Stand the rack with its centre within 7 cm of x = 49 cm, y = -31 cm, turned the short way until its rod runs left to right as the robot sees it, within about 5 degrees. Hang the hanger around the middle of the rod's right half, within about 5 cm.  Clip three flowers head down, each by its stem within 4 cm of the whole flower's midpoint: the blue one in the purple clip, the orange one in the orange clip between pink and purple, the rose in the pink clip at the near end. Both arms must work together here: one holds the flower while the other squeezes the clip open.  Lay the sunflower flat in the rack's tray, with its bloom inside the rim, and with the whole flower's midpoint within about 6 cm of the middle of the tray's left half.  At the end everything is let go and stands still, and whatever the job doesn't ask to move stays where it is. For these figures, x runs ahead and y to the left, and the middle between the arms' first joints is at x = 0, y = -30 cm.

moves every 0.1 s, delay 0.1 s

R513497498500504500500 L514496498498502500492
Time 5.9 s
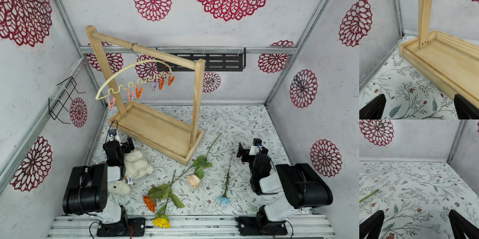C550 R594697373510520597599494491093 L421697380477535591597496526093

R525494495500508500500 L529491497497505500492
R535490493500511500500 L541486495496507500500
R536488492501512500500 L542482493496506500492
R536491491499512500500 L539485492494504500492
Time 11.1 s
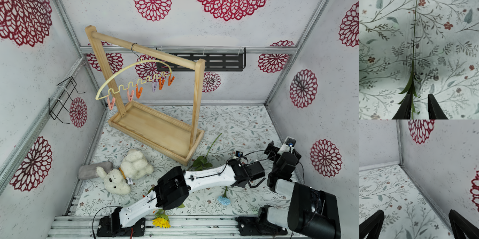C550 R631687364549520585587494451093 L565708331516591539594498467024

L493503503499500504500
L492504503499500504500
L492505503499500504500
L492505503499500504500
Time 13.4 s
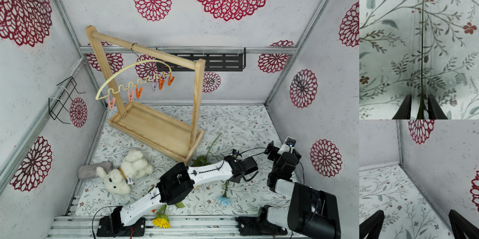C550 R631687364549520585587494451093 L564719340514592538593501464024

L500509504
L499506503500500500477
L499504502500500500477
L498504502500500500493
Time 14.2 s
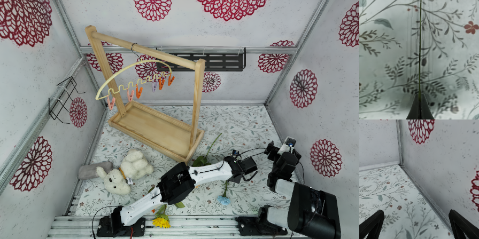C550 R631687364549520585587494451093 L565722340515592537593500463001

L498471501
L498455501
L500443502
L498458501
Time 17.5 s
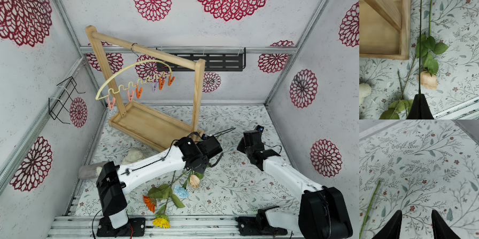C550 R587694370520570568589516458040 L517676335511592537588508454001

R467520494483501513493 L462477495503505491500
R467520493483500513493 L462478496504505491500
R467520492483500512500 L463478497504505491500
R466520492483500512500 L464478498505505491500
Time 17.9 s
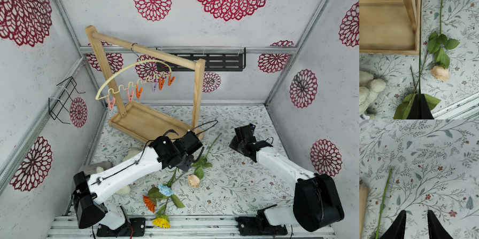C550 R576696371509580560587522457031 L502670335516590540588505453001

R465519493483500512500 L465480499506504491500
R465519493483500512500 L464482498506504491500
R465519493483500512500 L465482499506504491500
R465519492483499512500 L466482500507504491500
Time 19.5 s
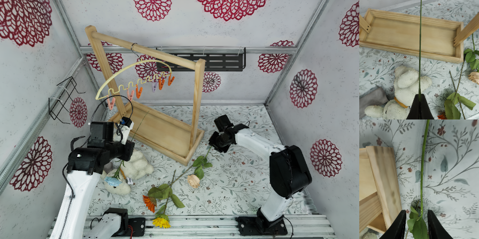C550 R546704372476593528579535450031 L451654344524575562594499466001

R500503498 L499484504510504496500
L501484503510504496500
L501485503510504496500
L502484503510504496500
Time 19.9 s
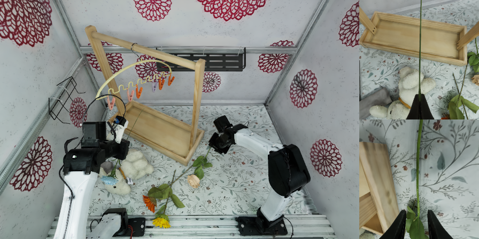C550 R546706371477594526579533449031 L447652345523573564595498468001

L501484503510504497500
L502484503510504497500
L504485503509504497500
L507486502509504497500
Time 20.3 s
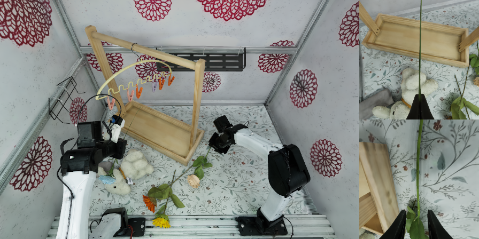C550 R546706371477594526579533449031 L445652345523572566595498469001

L509486502508505497500
L508487501508504498500
L508487501508504498500
L508487501508504498500
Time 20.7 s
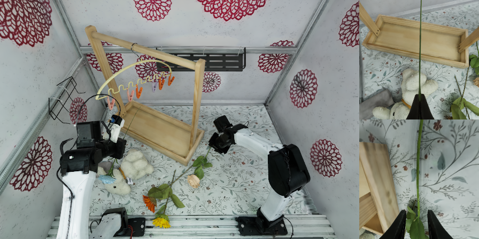C550 R546706371477594526579533449031 L445651345523571566595498469001

L507489501507504498500
L506494501504503498500
L504499501
L501502501
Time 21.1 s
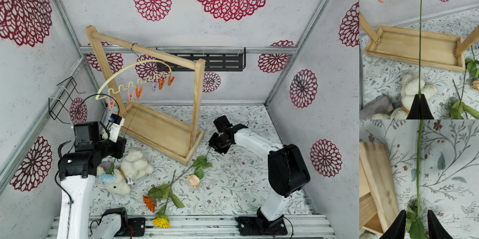C550 R546706371477594526579533449031 L446648346527566571594499466001

L500503500
L500503500
L499503500
L499502500
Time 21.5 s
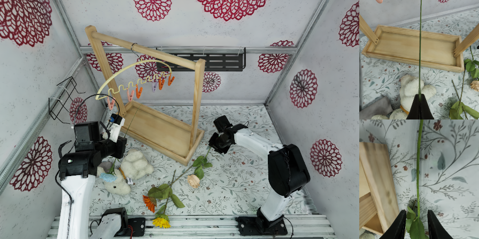C550 R546706371477594526579533449031 L447648346528566570594498465001

hold
hold
R498510502 L500513497
R495521505 L501526493498500501500
R493530506 L502535490
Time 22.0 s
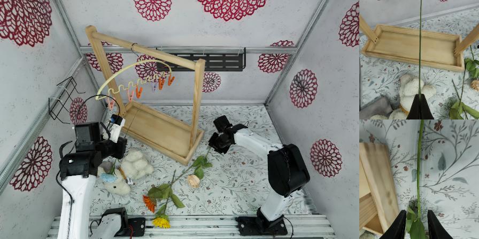C550 R546707372477594526579534450031 L447651345528567569594498465001

R492535504 L502533490500499502500
R494533502 L501530492501499502500
R496528502 L501529493
R497522503 L499517497502498502500
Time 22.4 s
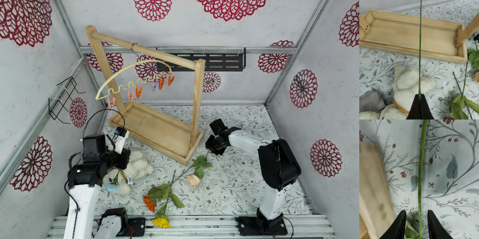C550 R543716374476594525580534450031 L448664341528569566593496464001

R498519502 L498506500502498502500
R500514499 L498496504503498501500
R502511497 L498495503502498501500
R503508495500501498470 L498497502
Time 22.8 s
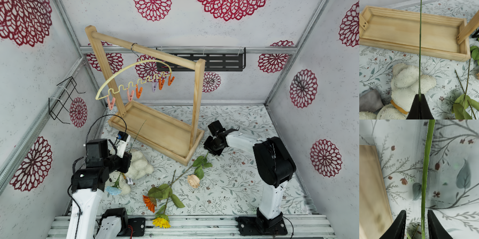C550 R541720376475593527579535450031 L448668340528569567593497464001

R504508494499501498470 L498497501
R505508493499501498489 L498497501
R505508493498501497500 L499497501
R506507494498500497500 L500497501
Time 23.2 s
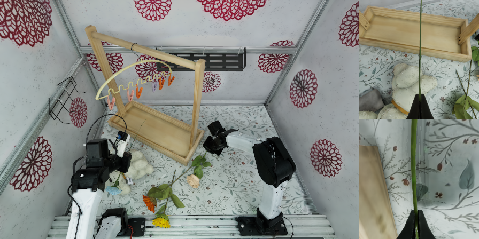C550 R541720376475593527578536450004 L447668340526569567594498465001

R506506494498500497500 L500497500
R506498494498500497497 L500497500
R505489494498500497497 L500497500
R509483489499503497498 L500497500
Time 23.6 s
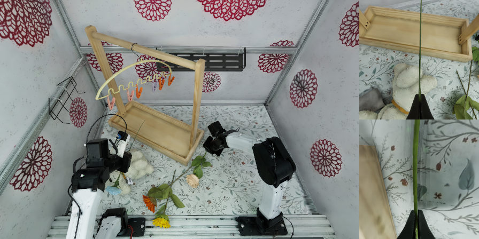C550 R541720376475593527578536449004 L447668340526569567594498466001

R513477484499505497498 L500498500
R517479477500508499498
R518481475502511501498
R517485476503512502498
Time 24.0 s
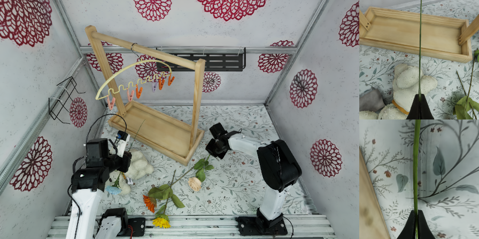C550 R546719369481595525578530445003 L447667340526569568594498466001

R513486482504512503498
R507486490505511504498
R501485500506508505498
R499485502506506505498
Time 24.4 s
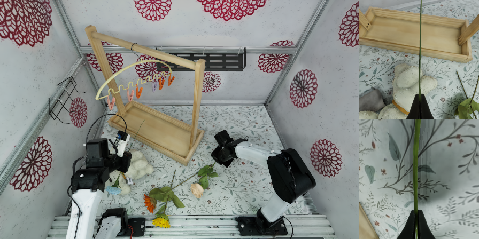C550 R553719359486596525572527436003 L447667340526569568594498466001

R499485502505505505498
R500485500505505504498
R500485501505505504498
R499486501505505504498
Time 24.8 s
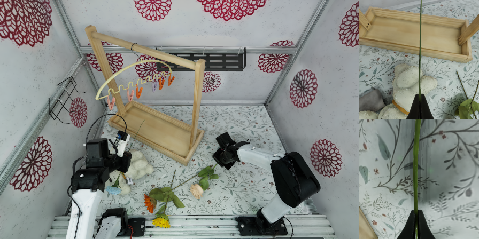C550 R554719357487596526569528433003 L447667340526569568594498466001

R499487501505504504498
R499487501505504504498
R498486503505503504498
R496486506505502504498
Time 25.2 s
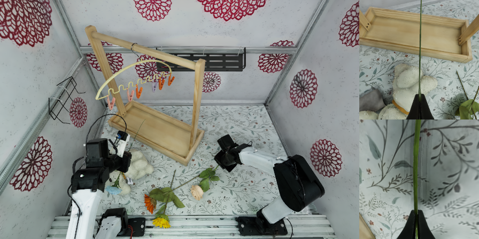C550 R556719354488596527566528431003 L447667340526569568594498466001

R494486508505501504498
R494487508504501504498
R494487508504501504498
R494487508504501504498
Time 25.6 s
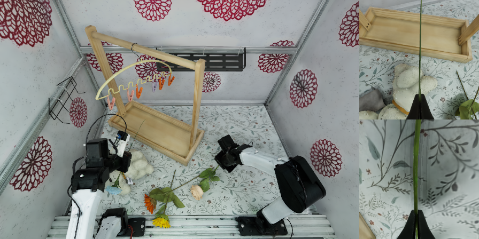C550 R556719354488595528565529430003 L447667340526569568594498466001

R494488508504501504498
R495490507503500503498
R495493506502500502498
R496495504
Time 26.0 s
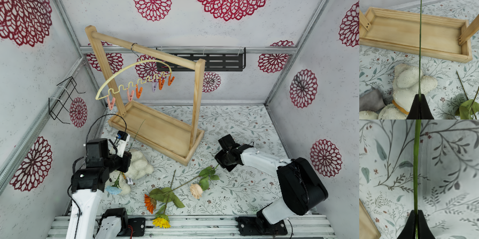C550 R556717355487594530564532430003 L447667340526569568594498466001

R497497503
hold
hold
hold
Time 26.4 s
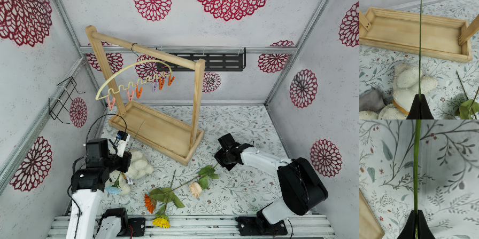C550 R555716356485594531564533431003 L447667340526569568594498466001

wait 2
R505492502
R511485505
R516479502500498500498
R521478496500497499498
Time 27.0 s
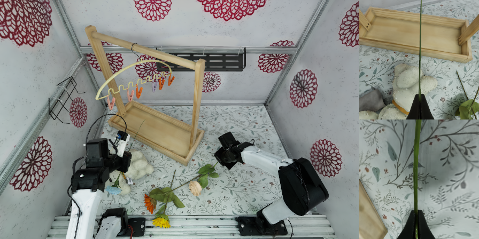C550 R555713357484594532563534431003 L447667340526569568594498466001

R520488481499493499498
R517498469497490498498
R515514465496490498498
R513526466495491497498
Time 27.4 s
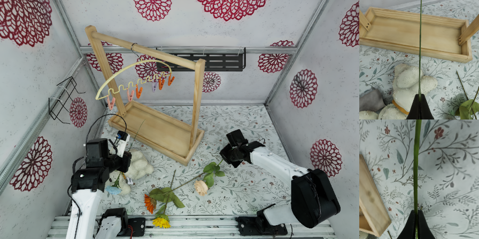C550 R560706355482592535566538435003 L447667340526569568594498466001

R510526476495494498498
R506523488498496499498
R504519496
R503519498
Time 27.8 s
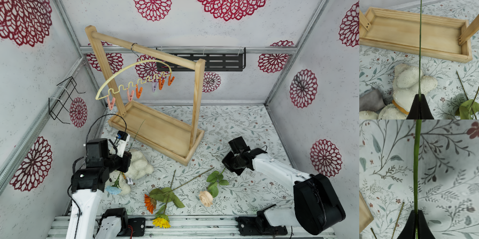C550 R562712348481594530570534437003 L447667340526569568594498466001

R504519497
R504518498
R504519496
R504520496498499498498
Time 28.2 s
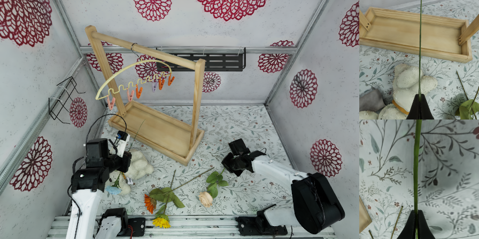C550 R562715348480593532570536438003 L447667340526569568594498466001

R505520495497499498498
R505519495497499498498
R505516495498499498498
R505514494
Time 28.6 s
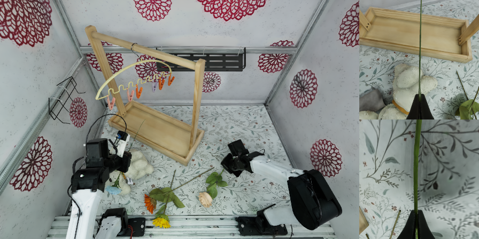C550 R561718349480593531570536438003 L447667340526569568594498466001

R505512493497499498498
R505512493497499498498
R506511493497499498498
R505511493497500498498
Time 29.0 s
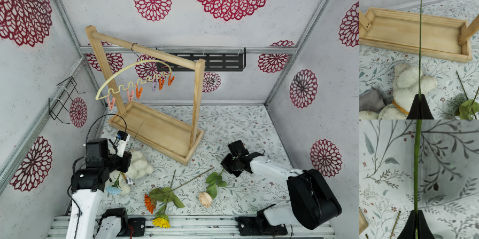C550 R561718349480593532570536439003 L447667340526569568594498466001

R505510494497500498498
R504506496
R503503499
R502502498
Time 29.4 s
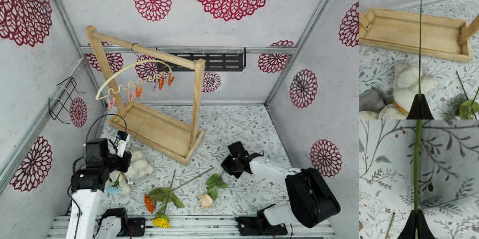C550 R562720348481593530571534438003 L447667340526569568594498466001

R502502498
R502502498
R502502498
R502502498
R502502498
R502502498
R502502498
R502502498
R502502498
R502502498
R502501499
R502502498
R502501499
R502501499
R502501499500500499528
R502500500500500499528
